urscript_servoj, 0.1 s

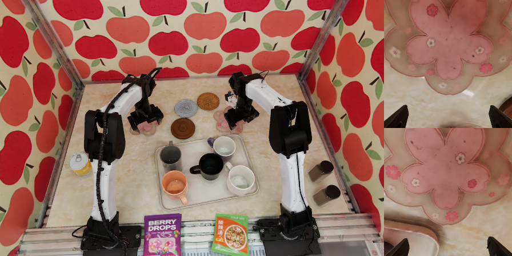R joints 15 129 108 -70 0 -9, 417 -194 52, -3 -1 -100, 40 -92 0, 83. L joints -14 132 113 -72 1 -40, 429 196 51, -3 -1 -100, 45 -89 -1, 87. Camera -135 20 890, 54 -1 -84, -4 -100 -2
servoj([0.2556, 2.2548, 1.8853, -1.2249, -0.0006, -0.1557]) # right
rq_move(25) # right
servoj([-0.2378, 2.3002, 1.9679, -1.2570, 0.0123, -0.7066]) # left
rq_move(15) # left

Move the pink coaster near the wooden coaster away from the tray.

servoj([0.2541, 2.2687, 1.8841, -1.2128, -0.0044, -0.1547]) # right
rq_move(26) # right
servoj([-0.2379, 2.3077, 1.9532, -1.2383, 0.0101, -0.7086]) # left
rq_move(17) # left
